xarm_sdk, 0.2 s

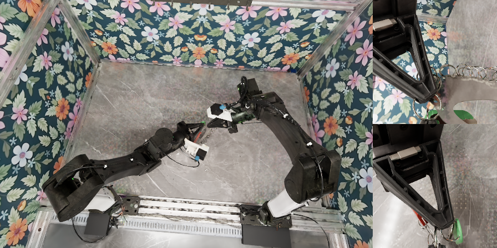R 303 -60 202, -16 80 -57, 98 18 -2, 1. L 298 -18 196, 63 -76 -17, -22 3 -98, 2. Camera -2 16 884, 41 2 -91, 7 -100 0
right.set_servo_cartesian([303.2, -60.3, 202.2, -177.9, -55.0, 98.5])
right.set_gripper_position(10)
left.set_servo_cartesian([298.3, -18.2, 195.9, -99.6, -8.4, -138.9])
left.set_gripper_position(22)

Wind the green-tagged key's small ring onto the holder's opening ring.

right.set_servo_cartesian([305.1, -61.3, 200.4, -178.8, -54.6, 98.9])
right.set_gripper_position(0)
left.set_servo_cartesian([286.5, -21.8, 204.4, -97.8, -7.2, -143.0])
left.set_gripper_position(0)
